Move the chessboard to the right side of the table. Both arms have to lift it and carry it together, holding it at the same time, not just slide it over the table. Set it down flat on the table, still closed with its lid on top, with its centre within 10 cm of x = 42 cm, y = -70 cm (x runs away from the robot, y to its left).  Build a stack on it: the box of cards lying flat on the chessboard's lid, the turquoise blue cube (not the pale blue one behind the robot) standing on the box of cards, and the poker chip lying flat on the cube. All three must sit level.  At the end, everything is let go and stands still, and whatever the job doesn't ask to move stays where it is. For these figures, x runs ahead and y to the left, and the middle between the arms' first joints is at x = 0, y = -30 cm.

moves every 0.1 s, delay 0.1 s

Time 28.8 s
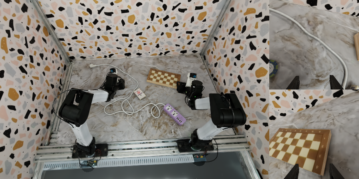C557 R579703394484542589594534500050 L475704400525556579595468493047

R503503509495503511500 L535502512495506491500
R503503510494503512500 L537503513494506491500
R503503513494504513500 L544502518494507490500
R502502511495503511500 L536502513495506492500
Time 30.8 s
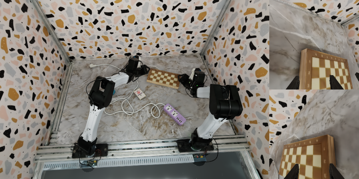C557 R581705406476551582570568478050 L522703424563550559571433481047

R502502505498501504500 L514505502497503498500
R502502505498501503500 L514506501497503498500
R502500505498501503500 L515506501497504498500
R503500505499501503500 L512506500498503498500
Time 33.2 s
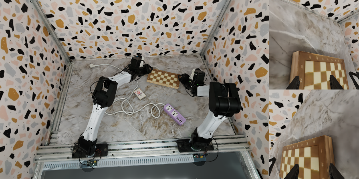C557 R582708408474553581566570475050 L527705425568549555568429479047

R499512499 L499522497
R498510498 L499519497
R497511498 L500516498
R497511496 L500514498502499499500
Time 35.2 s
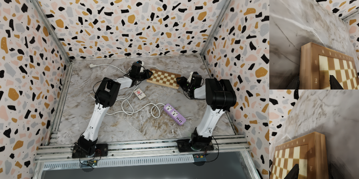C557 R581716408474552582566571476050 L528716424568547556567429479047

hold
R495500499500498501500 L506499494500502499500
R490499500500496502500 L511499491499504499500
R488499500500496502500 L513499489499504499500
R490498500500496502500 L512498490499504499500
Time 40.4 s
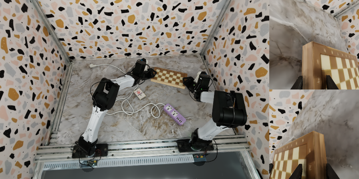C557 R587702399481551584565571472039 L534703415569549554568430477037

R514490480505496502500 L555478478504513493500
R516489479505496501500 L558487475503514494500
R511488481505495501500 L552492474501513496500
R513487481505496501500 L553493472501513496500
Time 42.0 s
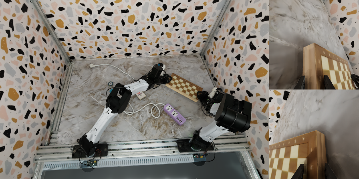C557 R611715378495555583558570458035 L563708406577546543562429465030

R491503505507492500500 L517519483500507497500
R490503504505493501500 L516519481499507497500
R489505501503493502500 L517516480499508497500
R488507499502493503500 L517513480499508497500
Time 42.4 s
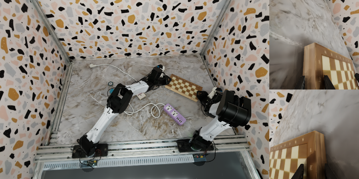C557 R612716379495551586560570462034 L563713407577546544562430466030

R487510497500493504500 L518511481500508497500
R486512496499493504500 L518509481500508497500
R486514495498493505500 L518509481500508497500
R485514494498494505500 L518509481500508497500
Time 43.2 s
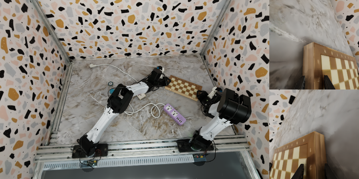C557 R613716381496548588562570465034 L562716407576547544563430467030

R484514492496494506500 L517509480499508497500
R484514492496494506500 L517509480499508497500
R484514492496494506500 L517509480499508498500
R484514492496494506500 L517509480499508498500
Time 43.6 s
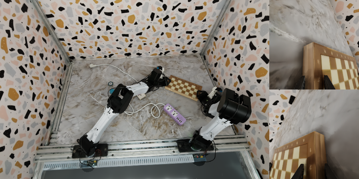C557 R613716381496547588562570465034 L562716407576547544563430466030

R493511492496497505508 L506507491499505498508
R502508491497500503508 L496504501500502499508
R506508490497501502505 L491504505500501499505
R516506489497505500500 L480504516499498501500
R525503489497508498500 L469501526499494502500
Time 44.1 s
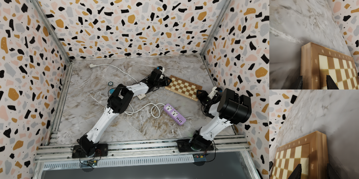C557 R612715381494546588561572467042 L563715406578545544561429465037

R527502490497509496500 L466500530499493503500
R522501492497507496509 L472499525500493503508
R516500495498505496509 L478495522501494503508
R512494497498504497500 L481489517501494503505
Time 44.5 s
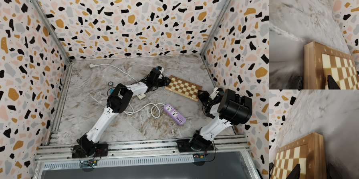C557 R614715380495546588560572466046 L562716406579545542560428465041

R511487497498504497500 L484483515501495504500
R511472498498503496500 L484463514501495504500
R511460498497502496500 L484444515501495503500
R505466497494498494538 L476433513503496504515
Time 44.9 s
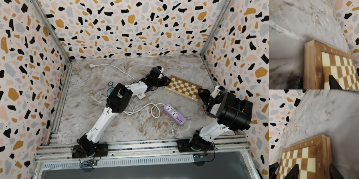C557 R613710380494545589561572468050 L561716406578547541561428466045

R499479494491495493538 L468430513504497506515
R494502491487493492520 L454448511504498509508
R493514490485491491500 L443474508502499514500
R495515491487491490500 L435499508500498517500
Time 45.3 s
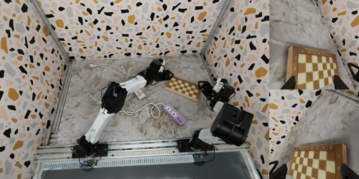C557 R611695382489543590568569475087 L560696403579547540560429463059

R498510493489491488500 L430513509499498519500
R498506494491491487500 L430513508500498519500
R498504495492490486500 L431506506501499518500
R499503495492490486500 L433498505503500517500
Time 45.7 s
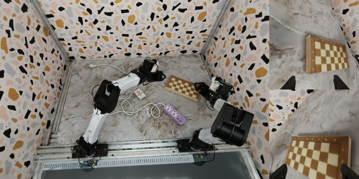C557 R605698381480552583577560481088 L543697400572560536570438463059

R499503495493490486500 L433495505503501516500
R499503495493490486500 L432496504503501516500
R503504494494494489500 L446500506502499513500
R503504495493494489500 L445502505501499514500
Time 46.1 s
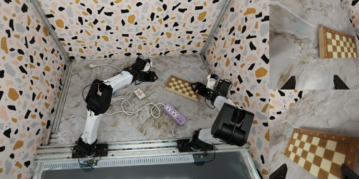C557 R600698381474557578585552491088 L529695397566567534575447460059

R503504495493494488500 L443504503501500515500
R501503496493492486500 L435504500501500517500
R506505495494495488500 L443501504501499514500
R507506494493495488500 L443499504502499514500
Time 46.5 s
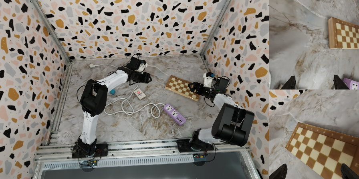C557 R596697381470560574589546499088 L521696395561573531578453458059

R506507494492495487500 L441501502502499516500
R503506496492493486500 L433504499501499518500
R507508495492496488500 L442502503501498516500
R508510494491496488500 L440502502501498516500
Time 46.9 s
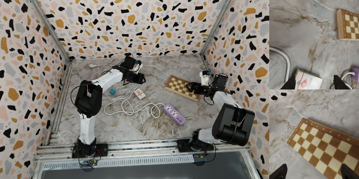C557 R592695381466564569592538510088 L508696393554578530580461455059

R508511494491495487500 L438504500501499517500
R504510495490492485500 L431504497500500519500
R508510494492495487500 L440503500500499516500
R508511494491495487500 L440502498500499516500
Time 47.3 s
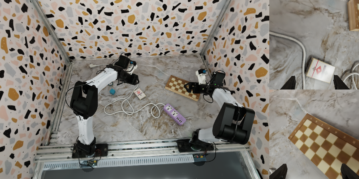C557 R590695381465568564593532517088 L499696391548583529582468453059

R508512493491495487500 L438504495500500517500
R505510494490493486500 L431505492499500519500
R508509494492496488500 L441503496500499516500
R509510493491495487500 L440502495500499517500
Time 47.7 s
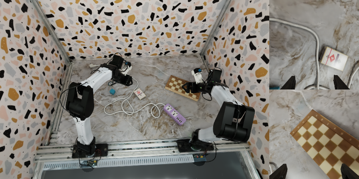C557 R586695381464573558593524527088 L485696390540588528584478451059

R508511493491494486500 L438503493499500518500
R505510494490492485500 L431504491498500519500
R508509494492495487500 L440503493498499516500
R508510493491493486500 L442509491498500516500
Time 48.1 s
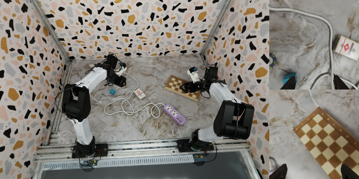C557 R582695381464577553591517537088 L474697388531591528585486449059

R507510492490492484500 L446514490498500516500
R507509494490492485500 L449515490498500515500
R507509493491493485500 L456517495499498513500
R510510492491494486500 L465516498500498510500
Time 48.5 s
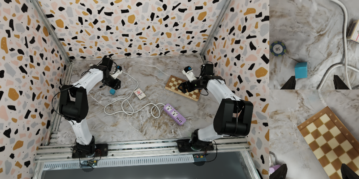C557 R579695381466581547588510547088 L465701385524594525584493447059

R510510491491495487500 L471516500501498508500
R512510492491496488500 L473514502501497507500
R514509493492498489500 L474510504501497507500
R515509493493499490500 L474509504501496506500
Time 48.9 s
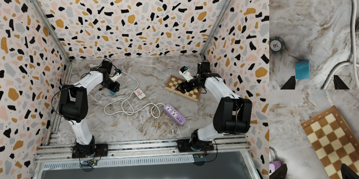C557 R576695381467585542584506554088 L463706384522594524584495446059

R515509493493500490500 L475510503500496506500
R515509494493500491500 L474513501499496506500
R515508495494500491500 L475514501499496507500
R516508495494501492500 L475513501499496507500
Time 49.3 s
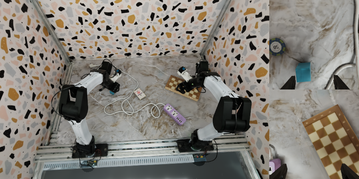C557 R575695380469586539582504557088 L463707385522594526584496445059

R516508494494502492500 L475512501498496507500
R516507495494502493500 L475512501498496506500
R517507495495502493500 L476511501498496506500
R517507495495503493500 L475511500497496506500
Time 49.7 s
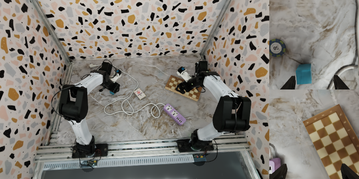C557 R575695380469587539581503558088 L463708385522594528584497445059

R517508495495503494500 L475510499497496507500
R514507496495503495500 L475510499497496507500
R511504497497502496500 L475510499496496507500
R508502498498502498500 L479510498496497506500
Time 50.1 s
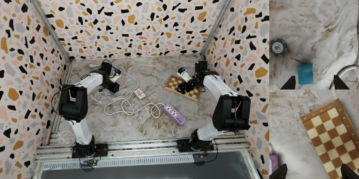C557 R577697379473590536582501557088 L461709386520594528584498446059

R504500499 L486509496496498504500
L494505496497500503500
L498501497
hold
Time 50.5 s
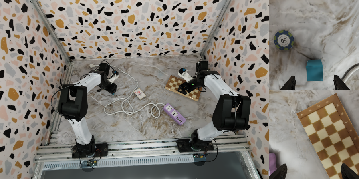C557 R579697379476591535583501556088 L457711385516595526585500448059

hold
hold
L502499501
L502499502
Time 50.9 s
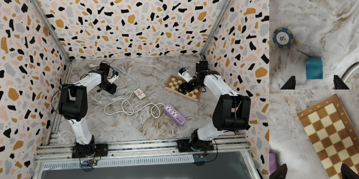C557 R579697379475590535583501556088 L457711384515596525585500448059

L502498502
L501498502
L501498502
L502498502
L502498502
L501498502
L501498502
L501499501
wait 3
L500504501501499499500
L501509501
L501519501
L501529498499498500500
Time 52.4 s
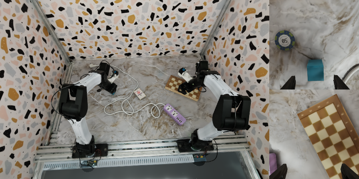C557 R579697379475590535582501557088 L457711385515595526585501448059

L500532496
L499527497
L499515499500499499487
L499508500501499499487
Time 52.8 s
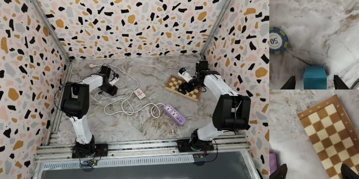C557 R579697379475590535582501557088 L457719385515596525586500449057

L500505498501499500492
L500506496
L499506494
L498505495
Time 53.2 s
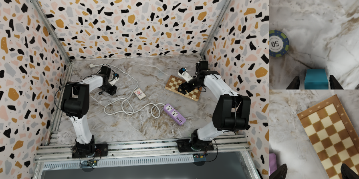C557 R579697379475590535582501557088 L457719386515595527586500449047

L499504496499499500471
L500501499500500500471
L500500500500500500485
L500500500500500500490
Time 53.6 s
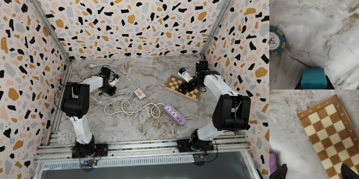C557 R579697379475590535582501557088 L457721385515595526586500450028

L500500499500500500490
L499500499500500500490
L499491499
L500482499
L505465499500501500490
L509449499500502500490
L523447500502506500490
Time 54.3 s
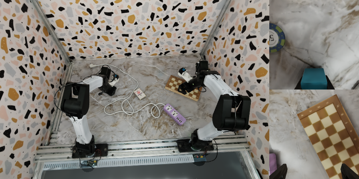C557 R579697379475590535582501557088 L457718384515596524586499450028

L535456496502509499490
L535472490500510500490
L536484488498510501490
L537488491499510501490
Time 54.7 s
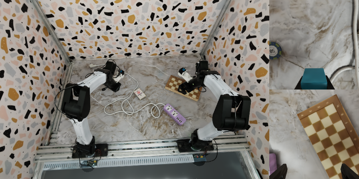C557 R579697379475590535582501557088 L468708384518595524581500441028

L542489494500510500490
L531494496500507500490
L530498496499507501490
L533499496499508501490
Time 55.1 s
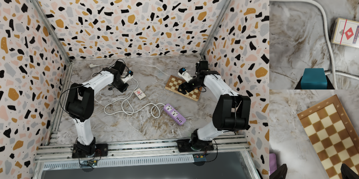C557 R579697379475590535582501557088 L480705382521595523574500433028

L541497497499510501490
L533496496500508501490
L533497495499509501490
L531499495499508501490
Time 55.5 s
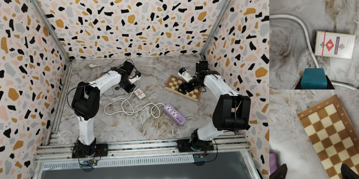C557 R579697379475590535582501557088 L492705380523595520567500426028

L534500497499509501490
L527501496499508501490
L521506496499506501490
L515509498500505501490
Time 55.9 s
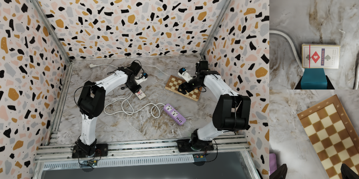C557 R579697379475590535582501557088 L502706380524595518561500421028

L513511499500504501490
L513510502501504500490
L511508503501504499490
L508507504502503499490
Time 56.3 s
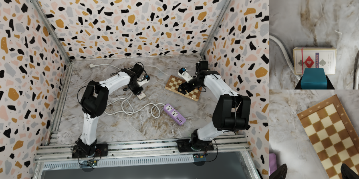C557 R579697379475590535582501557088 L504710378524596516559499419028

L505508504
L504510503
L503511501
L502511500
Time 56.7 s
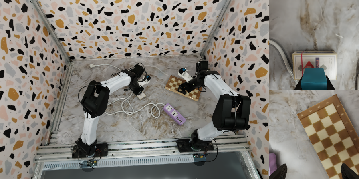C557 R579697379475590535582501557088 L505711379525595518559500419028

L502510500
L502508499
L502507500
L502506499
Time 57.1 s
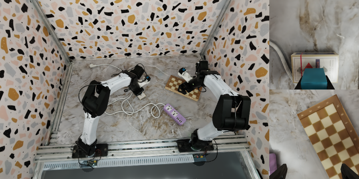C557 R579697379475590535582501557088 L505713379525595518559500419028

L502506499
L501506499
L501506499
L501505499
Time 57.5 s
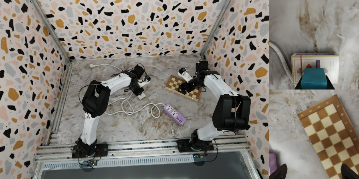C557 R579697379475590535582501557088 L506713380525595518558500419028

L501502499
hold
L501498500
hold
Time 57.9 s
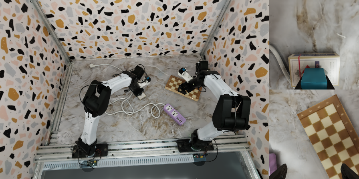C557 R579697379475590535582501557088 L506715379524595517557500418028

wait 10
L503499502
L505499503
L505499503
L503502501
L501504499498500501533
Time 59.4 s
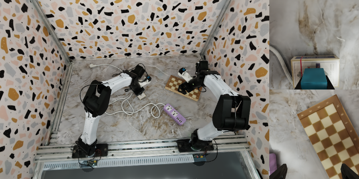C557 R579697379475590535582501557088 L507714381525595518557501418028

L501504499498500501533
L501504499498500501521
L500504498
L500503498
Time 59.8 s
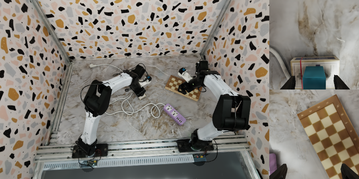C557 R579697379475590535582501557088 L507714381525595518557500418060

L500502499
L500493499
L500484500
L499465501
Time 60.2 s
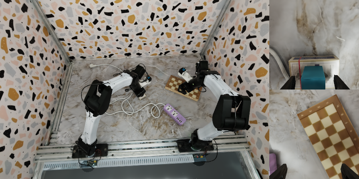C557 R579697379475590535582501557088 L507714380524596516557499418060

L498448501
L485448505500498500513
L470454508499497502513
L456473509498497503507
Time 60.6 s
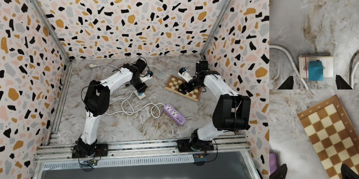C557 R579697379475590535582501557088 L508703382525595517557499418069

L449483515498497503500
L449488516499497503500
L465488511
L469488511501500501500
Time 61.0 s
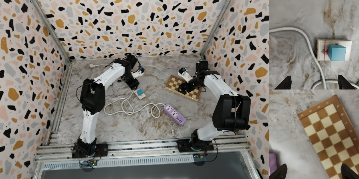C557 R579697379475590535582501557088 L493701387520597513562498421072

L468489514501500501500
L462491518
L467493516501499501500
L465499515500499502500
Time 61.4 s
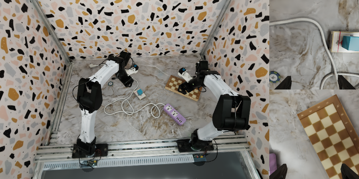C557 R579697379475590535582501557088 L483699392519597514563499423072

L465502514499500502500
L461505516498500503500
L467505513498499503500
L465505513498499503500
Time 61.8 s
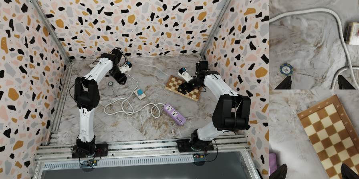C557 R579697379475590535582501557088 L472699397517597514565499424072

L464504513498499503500
L459505516498499503500
L466505512498499503500
L466512510497499503500
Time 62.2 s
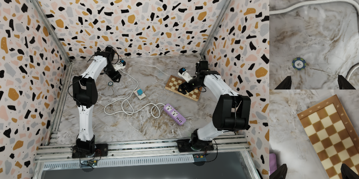C557 R579697379475590535582501557088 L464700401516598513567499426072

L469518508497500503500
L475517507498501503500
L481522504498501503500
L487521504
